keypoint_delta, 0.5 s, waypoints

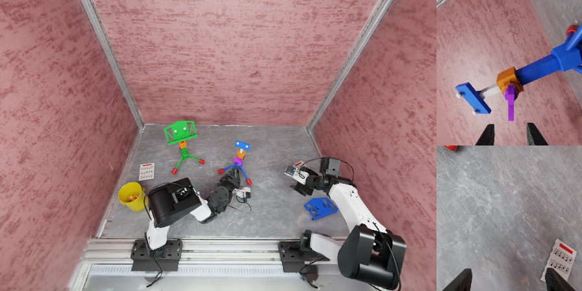R 387 739 396, -27 81 52, 47 -37 81, 71. L 94 700 423, 39 -2 92, -42 89 19, 31. Camera 863, 2 78 63, 100 -3 0

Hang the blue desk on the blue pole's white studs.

R540514510537521419604568389 L500500500498504501502496499
